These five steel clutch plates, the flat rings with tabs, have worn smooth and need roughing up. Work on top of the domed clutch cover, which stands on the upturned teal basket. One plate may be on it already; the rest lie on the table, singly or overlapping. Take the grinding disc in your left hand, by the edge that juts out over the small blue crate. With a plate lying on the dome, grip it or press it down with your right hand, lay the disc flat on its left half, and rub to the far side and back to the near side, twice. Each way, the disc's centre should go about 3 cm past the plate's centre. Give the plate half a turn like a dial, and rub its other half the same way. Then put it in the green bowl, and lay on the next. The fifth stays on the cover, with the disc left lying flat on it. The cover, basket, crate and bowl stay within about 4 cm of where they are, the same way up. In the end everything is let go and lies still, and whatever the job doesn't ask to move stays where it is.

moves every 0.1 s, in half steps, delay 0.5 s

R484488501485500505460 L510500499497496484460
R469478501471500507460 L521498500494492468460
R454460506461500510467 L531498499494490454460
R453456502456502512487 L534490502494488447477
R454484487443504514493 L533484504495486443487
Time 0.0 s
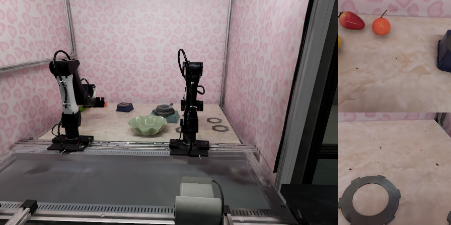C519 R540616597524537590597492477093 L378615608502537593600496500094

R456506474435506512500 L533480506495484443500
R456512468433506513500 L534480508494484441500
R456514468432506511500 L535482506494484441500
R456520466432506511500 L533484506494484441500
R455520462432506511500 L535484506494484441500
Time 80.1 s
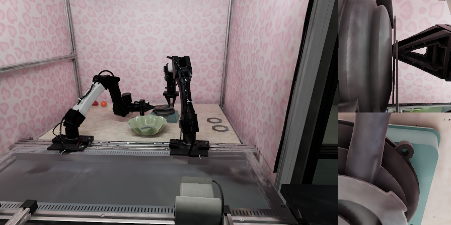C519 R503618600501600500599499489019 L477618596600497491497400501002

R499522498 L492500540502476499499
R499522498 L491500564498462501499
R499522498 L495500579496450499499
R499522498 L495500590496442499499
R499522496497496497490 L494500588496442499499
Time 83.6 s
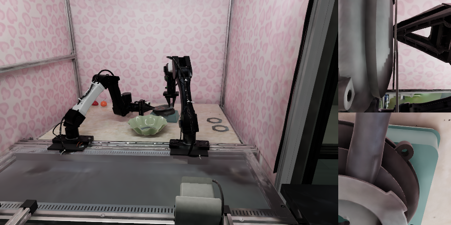C519 R503618600501600500599499489019 L477618593599498483498400502002

R499522498495496497490 L499474498513504494499
R499522498497496497490 L500476500513502494499
R499522498497496497490 L499478503513500494499
R499522498495496497490 L499484504511500495499
R499522498495496497490 L499492503509500495499
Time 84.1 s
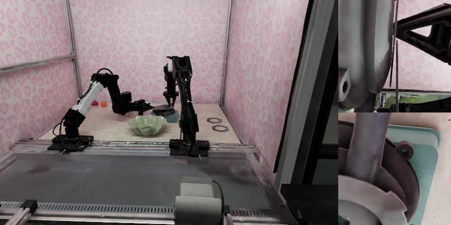C519 R503618600501600500599499489019 L477617592598500483501400507002

R499522498497496497490 L499496504505500496499
R499522498495496497490 L499498504
R499522498495496497490 L500500506
R499522498497496497490 L501502504
R499522498495496497490 L501504504
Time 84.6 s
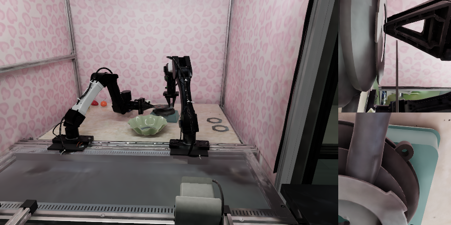C519 R503618600501600500599499489019 L477615591598498481499400503002

R499522498495496497490 L501508502
R499520498495496497490 L501508502
R499520498497496497490 L501508502
R499520498495496497490 L500510500
R499520498495496497490 L500510500
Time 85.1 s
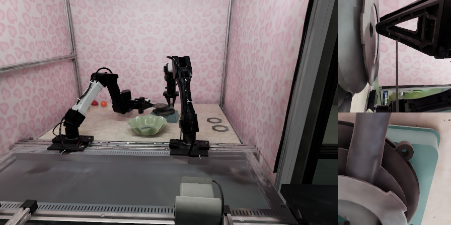C519 R503618600501600500599499489019 L477613591598497480497400500002

R499522498495496497490 L500510500
R500506500497496497490 L474502512495500504499
R500490500495496497490 L450492526493500504499
R500490500495496497490 L451492524493502504499
R499480504497490499490 L437490534493498504499
R500472506497486499490 L432488532495498504499
R502470506498484501490 L442488522
R501472510498472501490 L436488529498498501499
R502478508496462499490 L432488530498498501499
R502482508496462499490 L440488523
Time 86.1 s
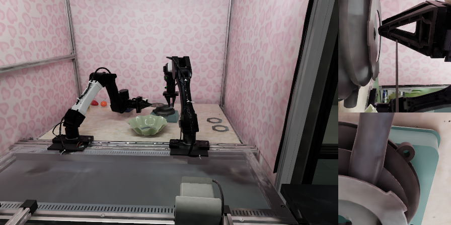C519 R503618600502600500599498490019 L471613595598497481498400501002

R501486510496456499490 L461490514
R501490510496450499490 L484492501
R498492515498442501490 L496494495
R497494516498438501490 L499496496
R497494516498438501490 L499496498
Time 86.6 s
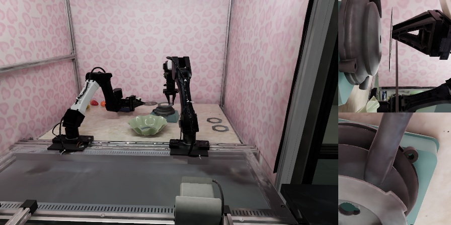C519 R503614602502600500600498502019 L459613602599498484498400503002

R493492519498436501490 L499496498
R493494517498436501490 L500496500
R490494516496434501490
R489494512496434501490 L500496500
R487494511496434501490 L500496500
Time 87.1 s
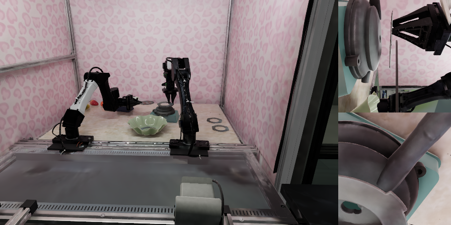C519 R502613605502600501595498531019 L455612604599498484498400502002

R485494507496436499490
R485494507496436499490
R483494507496436501490
R485496505496434501490
R484500503496434501490
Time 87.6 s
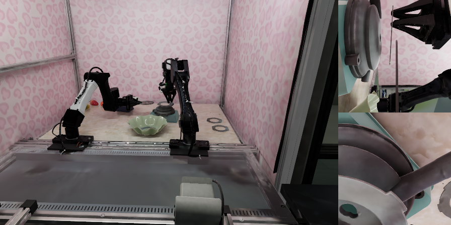C519 R501613609502600502578497563019 L455612604599498484498400503002

R484506501494434502490
R481512500494436502490
R479518500494436502490 L500496500
R482518497496446501490 L500496500
R483518499497454503490 L500496500
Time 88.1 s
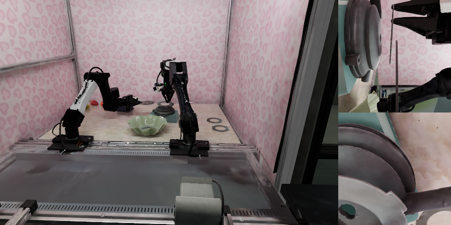C519 R498613612502600503550496586019 L455612604599498484498400503002

R489514499497470503523
R495506497497480503523
R497504497497488503517
R496504495495492504500
R498504494495494504500
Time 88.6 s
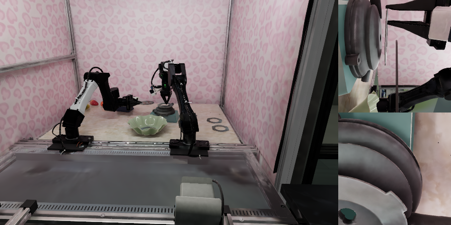C519 R495616612502600502518498598019 L455612604599498484499400503002

R498504492495496504500
R497474497500496506500
R499444496504498507500
R499434498506500506500
R503448497504548507500
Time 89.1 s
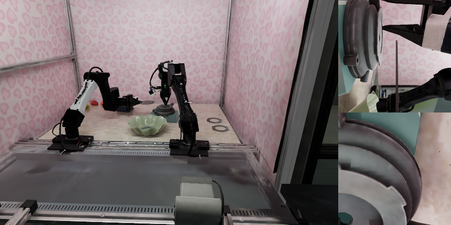C519 R494617612502600503509497600041 L455612604599498484498400503002

R504470492499596509500
R505484490497638509500
R505484494497660511500
R504484499500670513500
R504484501500676513500
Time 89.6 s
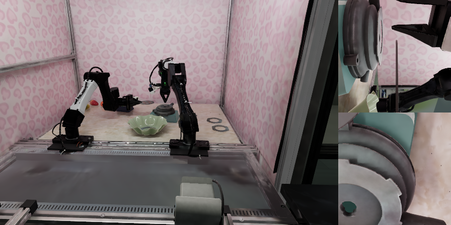C519 R493612613499600505508495600041 L455612604599498484498400503002

R504484501500678513500
R504484501500680513500
R504484501500680513500
R505484503500680513500
R505484503502680512500
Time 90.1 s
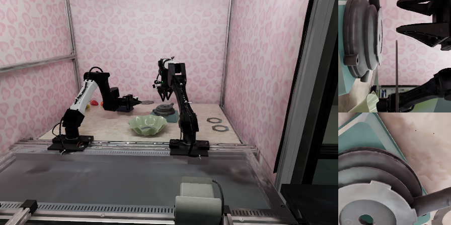C519 R493611612499600504575498566041 L455612604599498484498400503002

R505484503501680510500
R507484502501682510500
R508484504501682510500
R503484476500640506500
R503484455497596503500
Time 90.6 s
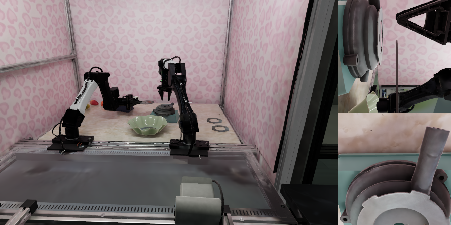C519 R493611612498600503595503469041 L455612604599498484498400503002

R501478443498560501500
R493456458509540501500
R493448471513528502500
R495454477513522502500
R498464482511518501500
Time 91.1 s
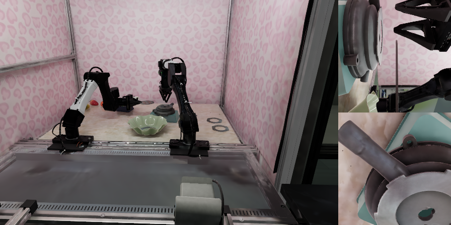C519 R494613610499600500529500404041 L455612604599498484498400503002

R499470484508514500500
R500468485508512500500
R500466485509512501500
R501464483509512501500
R502464485509510501500
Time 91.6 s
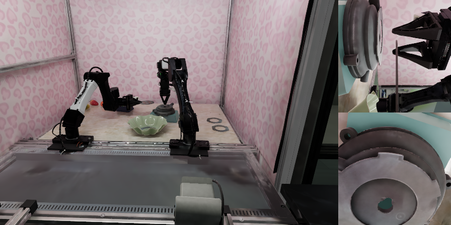C519 R493612600500600497509497401041 L455612604599498484498400503002

R501466491509508501500
R501468496509506501500
R501470497508506500500
R501470497508506500500
R504470499508506500500
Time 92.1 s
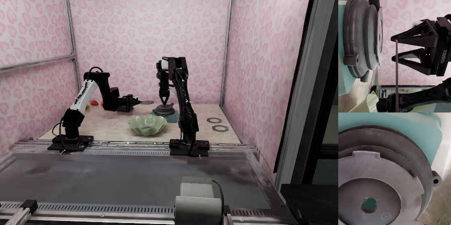C519 R493613597501600495505495400041 L455612604599498484498400503002

R504468499508506500500
R504472499508504500500
R506480498506504498500
R506492498
R504504499
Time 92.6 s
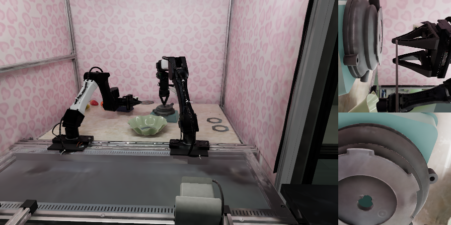C519 R492612596500600496504496400041 L455612604599498484498400503002

R504508499
R502506499
R502506499
R502506499
R499506498
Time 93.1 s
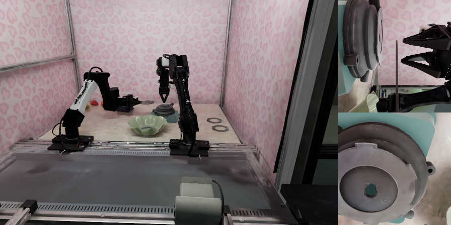C519 R492608596499600500501500400041 L455612604599498484498400503002

R500506500
R500506500
R499504498
R500506500
R500504500
R500504500
R500504500
R500504500
R500504500
R500504500
R499510498500500500500
R499514496503504501500
R498518494506506500500
R496510499511508501500
R493496504518508503500
R493484511522510504500
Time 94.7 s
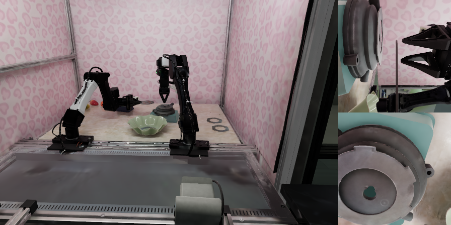C519 R493608596501600500501500400041 L455612604599498484498400503002

R495478510525510505500
R495478512525510505500
R495480510524510503500
R494482514522508504500
R495484516520506504500
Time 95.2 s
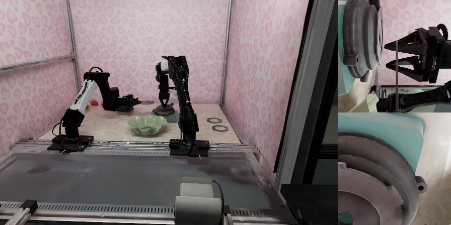C519 R493616592503600495499495400041 L455612604599498484498400503002

R497486518518506505500
R497488518516504503500
R497494518514504504500
R498500515511504503500
R500500500500500500500
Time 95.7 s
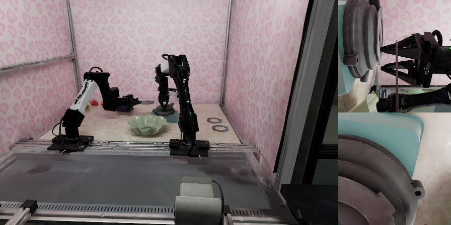C519 R493619591504600500495500400041 L455612604599498484498400503002

hold
hold
hold
R499504503
R499508503
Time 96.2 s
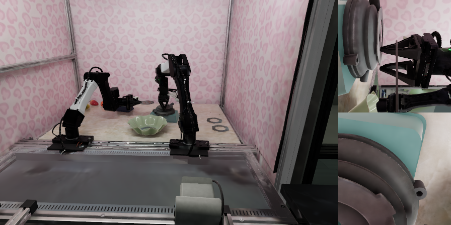C519 R493619591503600502495503400041 L455612604599498484498400503002

R499510503500500500491
R499514503502500499491
R500514500500500500488
R499516498498500501492
R500516494498500501480
R500516492496500501483
R500516487494500500490
R500516487494500500491
R500516487494500500491
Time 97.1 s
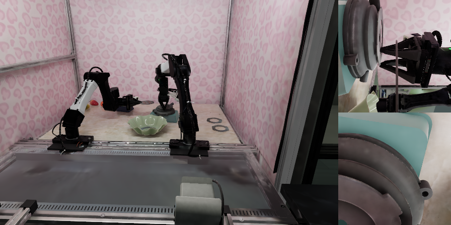C519 R493619592503600505495505400028 L455612604599498484498400503002

R500496487492500502490
R500476487490500503490
R500476487490500503490
R499476490493500504490
R499480498
R499482503
R497482505
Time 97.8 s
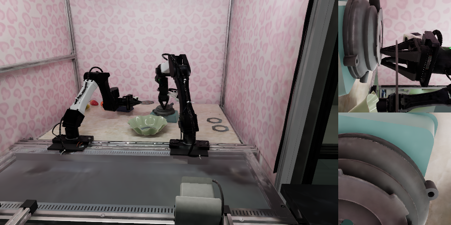C519 R493619593503600505495505400019 L455612604599498484498400503002

R497482505
R497484505
R498486507
R498490507
R500490506
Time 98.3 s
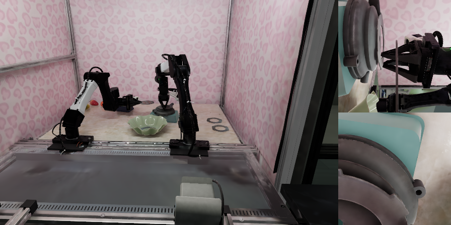C519 R493618591504600500495500400019 L455612604599498484498400503002

R500492506
R501494504
R501494504
R501494504
R501494502
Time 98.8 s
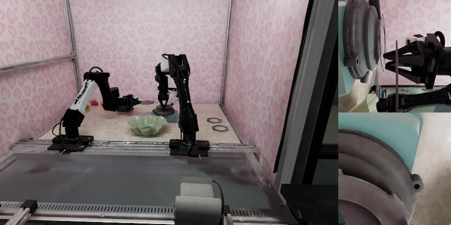C519 R492617591502600500495500400019 L455612604599498484498400503002

R499494503
R499494503
R499494503
R499494503
R499496503
R499496503
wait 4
R504494501506492500490
R506488500513484500490
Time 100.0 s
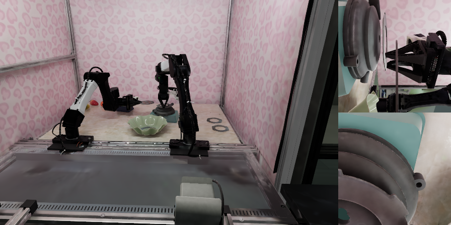C519 R492616591501600501495501400019 L455612604599498484498400503002

R513484500511468501490
R520486498506456498490
R525500500499448496490
R525512500496442495490
R523514499495438497490
R518514498495436497490
R516514499496436499490
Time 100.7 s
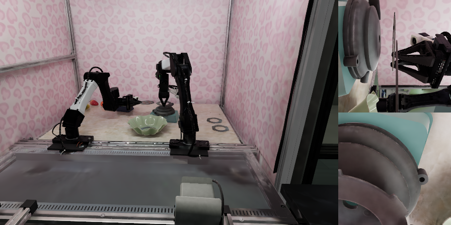C519 R492612592499600507504507400019 L455612604599498484498400503002

R515514502494436500490
R514514504494436500490
R513514507494436500490
R509516510494436500490
R507520510492436500490
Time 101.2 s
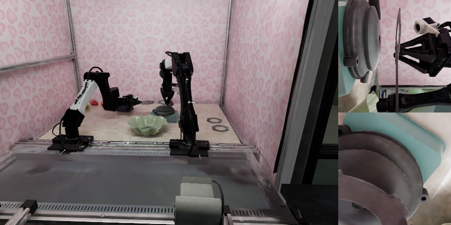C519 R497611593498600508536508407019 L455612604599498484498400503002

R507526510489436499490
R507534510489436499490
R505536511487436500490
R505534511487436500490
R502536514489436499490
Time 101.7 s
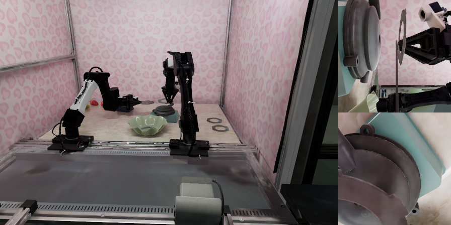C519 R500609595496599509566510426019 L455612604599498484498400503002

R501542510489434499490
R500546508487436500490
R501550510487436500490
R499550509488446502490
R497550505488454502490
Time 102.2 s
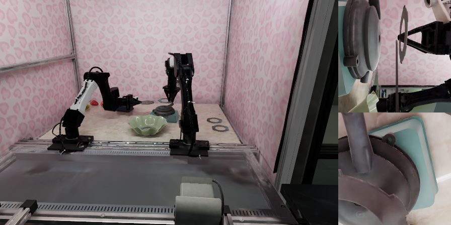C519 R503609599494600507589508454019 L455612604599498484498400503002

R496552499488468502490
R493554498490480503490
R493556492490490501490 L527500487
R493560485489494497490 L555498476500498500499
R492556482489498497490 L557498476
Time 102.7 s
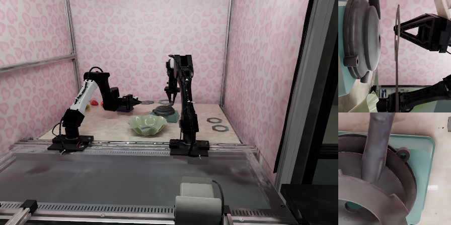C519 R504612602495600505599506488019 L455612604599498484498400503002

R496546487491498499490 L569496472
R493538492492498500490 L567494479502494499499
R494530494494498500490 L568494483502492499499
R494530494494498500490 L546494494502492499499
R493530492492498500490 L536504495502492499499
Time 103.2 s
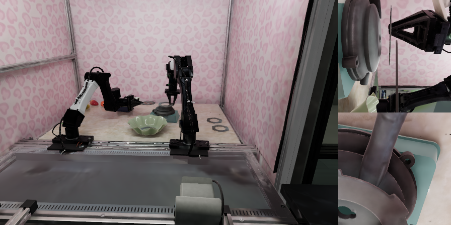C519 R504615602495600503600505497019 L459613601599498483499400504002

R493528492492498500490 L528514502504492499499
R493528492492498500490 L526520502503492497499
R495526491492498500490 L521528502503492497499
R496522493494500500490 L519530500
R498514494 L515532500501498502499
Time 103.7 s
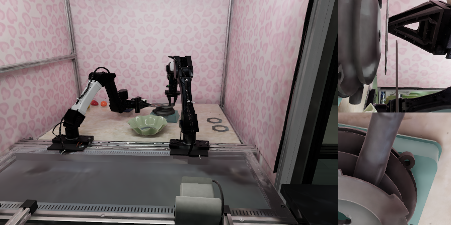C519 R504617602495600502600505497019 L472614595598498482499400505002

R499514496 L509528503
R499514496 L506528506
R499514496 L506534505501500504499
R499514496 L506536505
R499514496 L508532504
